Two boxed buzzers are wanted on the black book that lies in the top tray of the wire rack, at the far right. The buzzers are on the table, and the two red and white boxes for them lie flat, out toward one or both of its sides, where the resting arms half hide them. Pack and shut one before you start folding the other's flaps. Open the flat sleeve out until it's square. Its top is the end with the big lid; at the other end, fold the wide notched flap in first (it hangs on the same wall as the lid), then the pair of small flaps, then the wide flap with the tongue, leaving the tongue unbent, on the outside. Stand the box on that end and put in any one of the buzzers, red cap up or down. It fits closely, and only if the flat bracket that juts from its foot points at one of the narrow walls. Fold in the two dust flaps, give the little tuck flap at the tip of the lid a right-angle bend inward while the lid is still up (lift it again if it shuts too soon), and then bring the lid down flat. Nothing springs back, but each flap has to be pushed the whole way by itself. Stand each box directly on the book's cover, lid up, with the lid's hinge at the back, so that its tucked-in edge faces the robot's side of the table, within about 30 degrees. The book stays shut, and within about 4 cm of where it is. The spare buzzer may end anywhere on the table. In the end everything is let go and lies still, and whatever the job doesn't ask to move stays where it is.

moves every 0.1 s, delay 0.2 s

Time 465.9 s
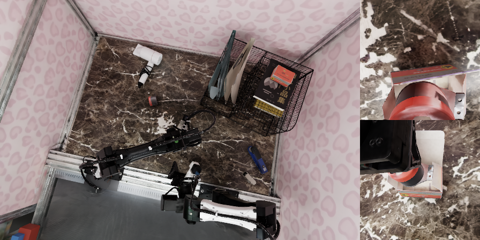C580 R500731241493560580588541477086 L495744273503598519593504463049

L484490501
L481489501
L479489501501499502490
L479489500501500503490
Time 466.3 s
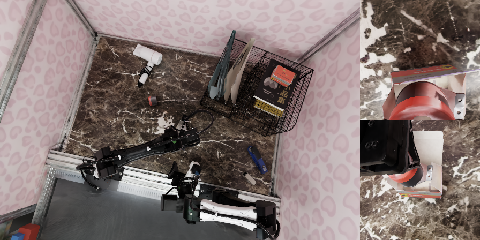C580 R500731241493560580588541477086 L494744273505598519593502463049

L482489499500500503490
L484489498
L485489498
L485489498
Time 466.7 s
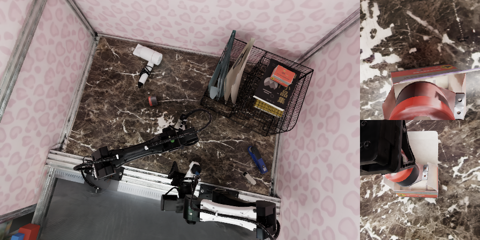C580 R500731241493560580588541477086 L492743274505598519593503463049

L485489498
L486490497
L494490497
L505489497501501496490
L509490499501501494490
